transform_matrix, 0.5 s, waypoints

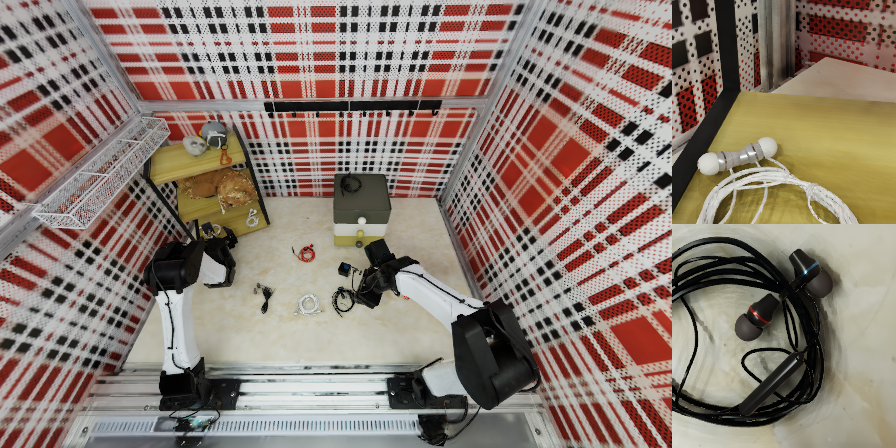R 261 -147 65, 15 35 -92, 91 -41 -1, 52. L 527 431 39, 82 56 -10, 56 -83 -2, 81. Camera -51 -69 794, 64 0 -77, -1 -100 -1
right matrix: 0.383 0.911 0.150 0.261 0.840 -0.411 0.353 -0.147 0.383 -0.009 -0.924 0.065; gripper: 0.052
left matrix: 0.095 0.560 0.823 0.527 0.044 -0.828 0.558 0.431 0.995 -0.016 -0.103 0.039; gripper: 0.081

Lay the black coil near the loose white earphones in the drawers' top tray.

right matrix: 0.388 0.909 0.154 0.261 0.835 -0.417 0.358 -0.147 0.390 -0.010 -0.921 0.065; gripper: 0.053
left matrix: 0.168 0.531 0.830 0.471 0.092 -0.847 0.523 0.390 0.981 -0.011 -0.191 0.061
